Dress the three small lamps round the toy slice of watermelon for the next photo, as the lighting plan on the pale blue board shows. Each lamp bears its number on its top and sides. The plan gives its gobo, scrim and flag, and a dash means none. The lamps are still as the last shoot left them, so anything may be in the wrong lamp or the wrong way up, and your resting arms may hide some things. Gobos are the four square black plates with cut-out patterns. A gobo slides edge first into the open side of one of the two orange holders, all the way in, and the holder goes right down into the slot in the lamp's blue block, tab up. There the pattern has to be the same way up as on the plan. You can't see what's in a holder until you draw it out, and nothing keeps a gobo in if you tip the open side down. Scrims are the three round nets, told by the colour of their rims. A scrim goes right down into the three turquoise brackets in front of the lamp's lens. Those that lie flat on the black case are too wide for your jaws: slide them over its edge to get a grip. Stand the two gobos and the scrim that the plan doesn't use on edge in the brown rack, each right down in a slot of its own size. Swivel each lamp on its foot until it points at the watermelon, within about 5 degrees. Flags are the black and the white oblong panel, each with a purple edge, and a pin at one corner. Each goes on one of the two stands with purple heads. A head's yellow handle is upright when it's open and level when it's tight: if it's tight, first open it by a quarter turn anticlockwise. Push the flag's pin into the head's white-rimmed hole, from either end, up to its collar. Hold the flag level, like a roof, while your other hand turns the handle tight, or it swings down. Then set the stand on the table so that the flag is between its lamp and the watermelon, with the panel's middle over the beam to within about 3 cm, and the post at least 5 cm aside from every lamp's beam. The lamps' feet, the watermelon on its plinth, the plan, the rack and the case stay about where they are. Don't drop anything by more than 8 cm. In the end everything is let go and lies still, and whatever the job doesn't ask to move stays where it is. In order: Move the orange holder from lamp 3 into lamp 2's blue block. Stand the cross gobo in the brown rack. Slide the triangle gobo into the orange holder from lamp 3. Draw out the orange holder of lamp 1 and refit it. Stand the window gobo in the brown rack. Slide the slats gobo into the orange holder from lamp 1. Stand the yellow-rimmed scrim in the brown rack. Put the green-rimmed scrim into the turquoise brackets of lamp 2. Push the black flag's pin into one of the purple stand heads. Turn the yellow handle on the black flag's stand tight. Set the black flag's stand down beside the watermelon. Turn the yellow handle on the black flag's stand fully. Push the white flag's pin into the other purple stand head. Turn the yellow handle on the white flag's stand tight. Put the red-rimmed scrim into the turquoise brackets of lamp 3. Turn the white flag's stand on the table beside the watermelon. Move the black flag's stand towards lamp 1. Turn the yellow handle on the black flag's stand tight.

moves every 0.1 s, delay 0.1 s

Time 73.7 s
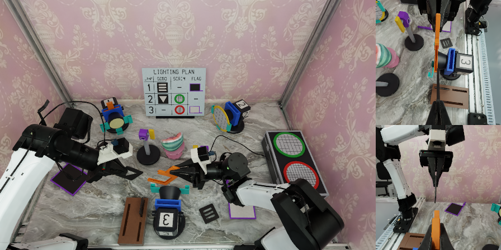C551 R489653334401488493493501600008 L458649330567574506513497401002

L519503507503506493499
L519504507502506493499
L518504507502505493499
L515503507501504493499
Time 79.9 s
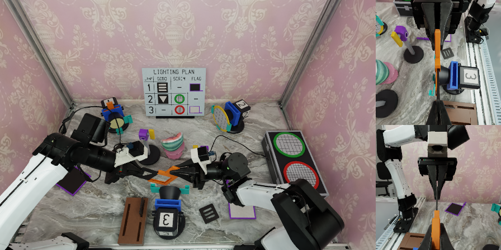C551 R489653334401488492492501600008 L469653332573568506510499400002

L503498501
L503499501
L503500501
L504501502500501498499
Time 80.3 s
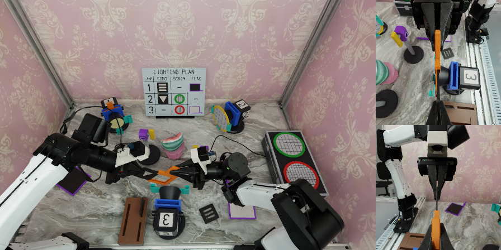C551 R489653334401488492492501600008 L470653332573568507510499400002

L504504502501500494499
L503506502501500491499
L504505501501500489499
R500497500 L504503501500501488499
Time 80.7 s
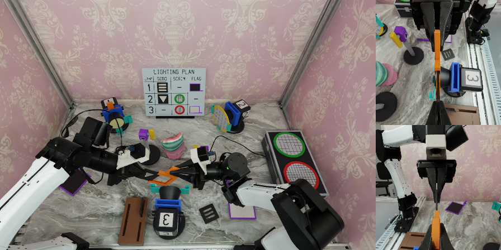C551 R489654334401489493492502600008 L470656332575566508510500400002

R500497500 L504501501499501491499
R500496500 L503499501499501494499
R500497500 L502497500499501496499
R500497500 L501497500499501497499
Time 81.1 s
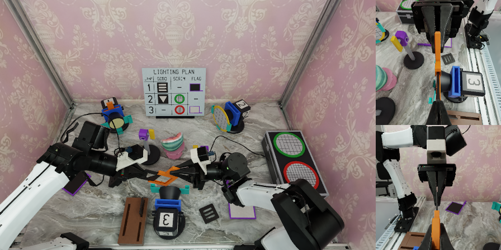C551 R489653334401489493493502600008 L471657332579561508510500400002

R500498501 L501498500499501497499
hold
hold
hold
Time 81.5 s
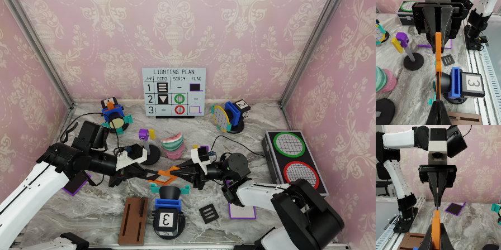C551 R489653334401488493493500600008 L471656332580559507509500400002

hold
hold
hold
L504502499
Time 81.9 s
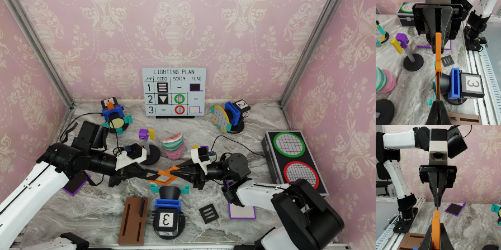C551 R489653334401488493493500600008 L471656332581559507509499400002

L508505499501501501499
L510507499
L511508501
L513510502
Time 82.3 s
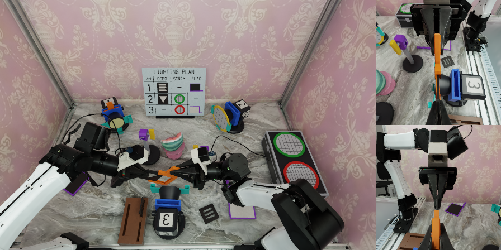C551 R489653334401488492492500600008 L473657332581558506508500400002

L514511502
L512509502
R499501502 L510508503
R499501502 L510507503
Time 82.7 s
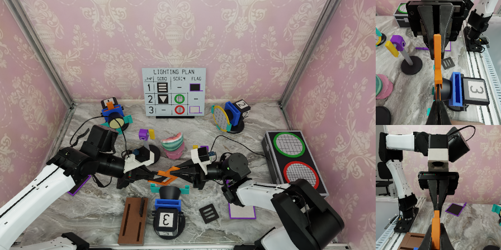C551 R489652334401488492492500600008 L477660332581558506508500400002

R499501502 L510508502
R500502502 L509507502
L508507502
L509507501
